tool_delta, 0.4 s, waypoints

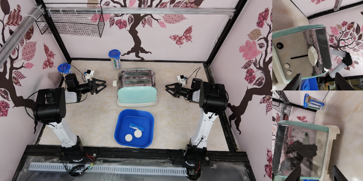R 204 811 584, -92 13 37, 20 97 16, 52. L -201 728 554, 95 7 30, 14 -97 -22, 55. Camera 890, -1 82 57, 100 1 0

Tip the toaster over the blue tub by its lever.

R500500500500500500501 L502501501500500500501
